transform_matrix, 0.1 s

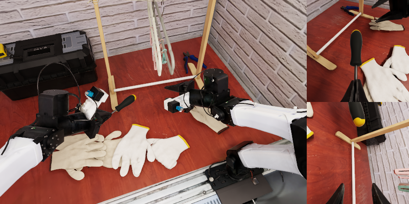R 304 -167 150, 68 65 -34, 51 -9 85, 42. L 275 66 163, 35 -76 -54, -90 -43 1, 5. Camera -106 31 721, 56 -19 -81, -32 -95 0
right matrix: -0.522 0.514 0.681 0.304 0.756 -0.092 0.648 -0.167 0.396 0.853 -0.340 0.150; gripper: 0.042
left matrix: 0.241 -0.904 0.353 0.275 -0.486 -0.428 -0.762 0.066 0.840 0.012 -0.543 0.163; gripper: 0.005

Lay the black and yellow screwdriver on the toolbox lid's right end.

right matrix: -0.298 0.669 0.681 0.310 0.736 -0.293 0.611 -0.231 0.608 0.683 -0.405 0.117
left matrix: 0.380 -0.768 0.515 0.320 -0.432 -0.640 -0.636 0.112 0.818 0.019 -0.575 0.188; gripper: 0.000
